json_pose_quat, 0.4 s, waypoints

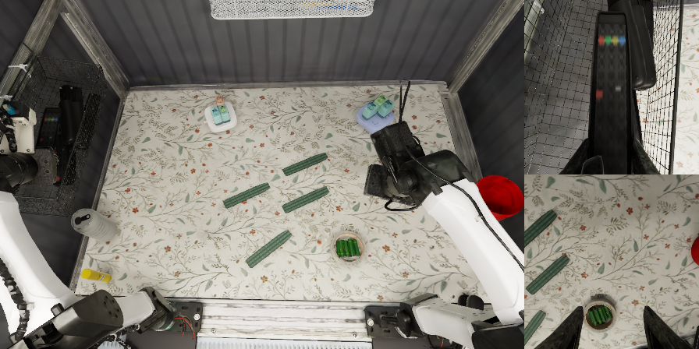R 284 -242 191, 33 -10 -94, -26 -97 1, 55. L 285 491 334, 57 28 -77, 15 -96 -24, 35. Camera -1 -3 868, 42 7 -90, 2 -100 -6
{"right": {"position": [0.284, -0.242, 0.191], "rotation": [0.028, 0.977, -0.128, 0.171], "gripper": 0.055}, "left": {"position": [0.285, 0.491, 0.334], "rotation": [0.140, -0.941, -0.033, -0.305], "gripper": 0.035}}

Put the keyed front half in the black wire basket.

{"right": {"position": [0.283, -0.242, 0.190], "rotation": [0.028, 0.977, -0.128, 0.170], "gripper": 0.056}, "left": {"gripper": 0.054}}
